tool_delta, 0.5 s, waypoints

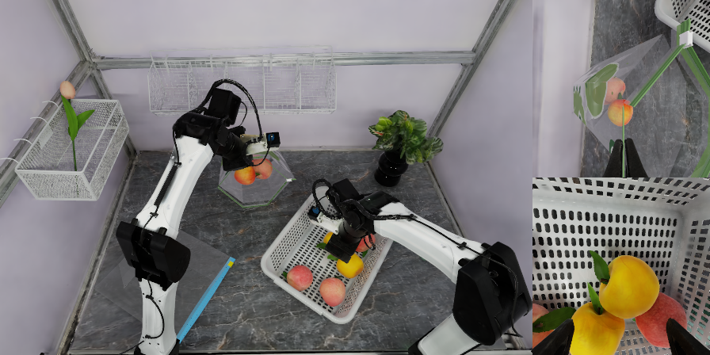R 209 774 414, -2 97 22, 55 -17 82, 85. L -49 596 570, 36 81 45, 11 44 -89, 1. Camera 872, 0 77 64, 100 0 0

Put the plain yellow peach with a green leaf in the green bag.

R510506556499503500501 L500501501500500500499
